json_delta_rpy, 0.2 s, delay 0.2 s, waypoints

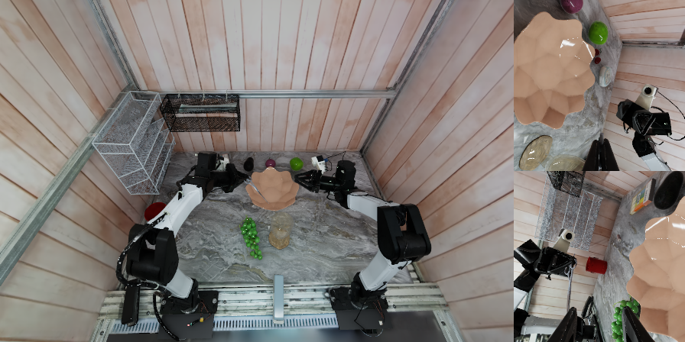R 402 -116 204, 32 94 -13, 25 -21 -94, 40. L 397 100 227, 41 -78 -47, 22 -42 88, 4. Camera -116 62 891, 63 -1 -77, -2 -100 0

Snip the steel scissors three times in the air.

{"right": {"position": {"x": 3.8, "y": 31.5, "z": 23.0}, "rotation": {"roll": 9.2, "pitch": 2.5, "yaw": 9.0}, "grip": 0.42}, "left": {"position": {"x": 24.7, "y": -47.6, "z": 16.2}, "rotation": {"roll": -10.9, "pitch": -8.1, "yaw": -7.5}, "grip": 0.00}}
